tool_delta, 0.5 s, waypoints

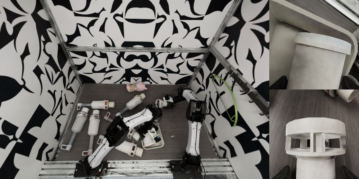R 303 870 582, -75 66 4, -11 -18 98, 76. L 120 835 280, 1 94 -34, -86 -17 -49, 82. Camera 900, 3 76 65, 100 -4 0

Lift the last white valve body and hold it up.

R500500500500500500499 L500499500500500500501
